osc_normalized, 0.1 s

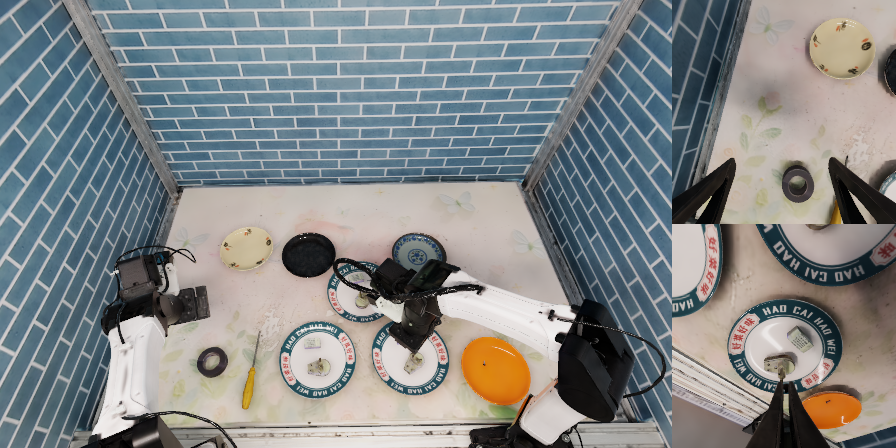R 211 -107 93, -1 -1 -100, 69 -73 0, 4. L 318 388 144, 49 7 -87, 13 -99 -1, 93. Camera -78 74 899, 61 -5 -79, -10 -99 -1

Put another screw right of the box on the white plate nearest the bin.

[0.036, 0.155, -0.029, -0.010, 0.009, 0.153, 1.00, 0.000, 0.000, 0.000, 0.000, 0.000, 0.000, -1.00]
